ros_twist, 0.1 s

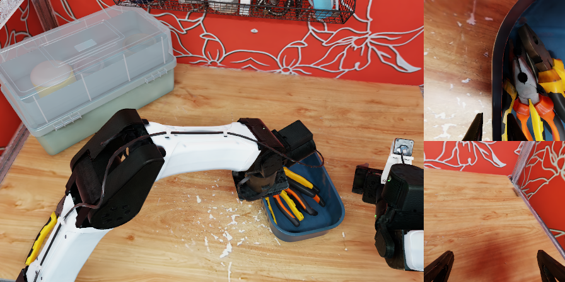R 356 -341 99, 88 -31 -37, -24 -95 21, 95. L 305 -61 46, 28 -7 -96, 32 -93 16, 28. Camera -109 1 724, 62 7 -78, 13 -99 1

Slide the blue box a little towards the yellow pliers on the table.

right_twist: {linear: {x: 0.000, y: 0.000, z: 0.000}, angular: {x: 0.00, y: 0.00, z: 0.00}}
right_gripper: {position: 0.095}
left_twist: {linear: {x: 0.000, y: 0.000, z: 0.000}, angular: {x: 0.00, y: 0.00, z: 0.00}}
left_gripper: {position: 0.025}
